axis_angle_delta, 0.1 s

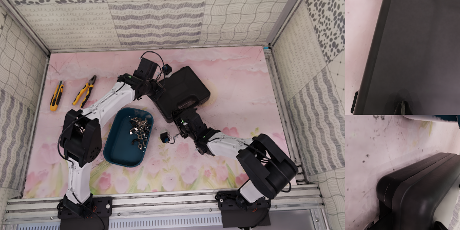R 338 -64 51, 66 41 -63, 54 34 77, 59. L 458 5 80, 36 -37 -86, -75 -66 -3, 0. Camera -8 -29 924, 38 -2 -92, -5 -100 0

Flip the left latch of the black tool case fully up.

right position: -0.5 -0.5 -1.4; rotation: -0.54 0.83 -0.09 5.2; gripper: 5.3
left position: -1.7 0.7 -2.4; rotation: 0.51 0.86 -0.06 5.7; gripper: 0.0
